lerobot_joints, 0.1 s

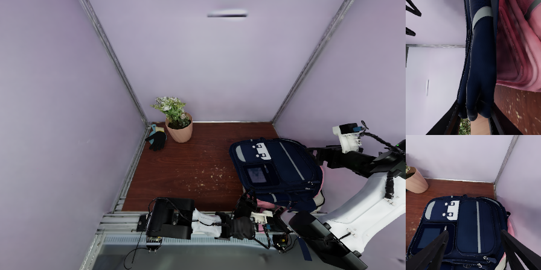R joints -55 67 98 -88 -47 -47, 215 -398 384, 82 11 -56, 12 -99 -2, 86. L joints -95 113 56 51 -61 85, 112 -161 177, 84 -54 -6, -5 3 -100, 35. Camera -51 61 790, 64 1 -77, 0 -100 -1
{"right_j1.pos": -55.0, "right_j2.pos": 66.6, "right_j3.pos": 97.9, "right_j4.pos": -87.7, "right_j5.pos": -47.4, "right_j6.pos": -47.1, "right_grip.pos": 100, "left_j1.pos": -94.6, "left_j2.pos": 112.6, "left_j3.pos": 55.5, "left_j4.pos": 51.1, "left_j5.pos": -61.3, "left_j6.pos": 85.0, "left_grip.pos": 41}

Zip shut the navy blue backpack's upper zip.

{"right_j1.pos": -51.6, "right_j2.pos": 68.0, "right_j3.pos": 99.8, "right_j4.pos": -91.2, "right_j5.pos": -40.7, "right_j6.pos": -49.5, "right_grip.pos": 100, "left_j1.pos": -94.3, "left_j2.pos": 116.4, "left_j3.pos": 53.0, "left_j4.pos": 57.1, "left_j5.pos": -62.9, "left_j6.pos": 82.8, "left_grip.pos": 0}
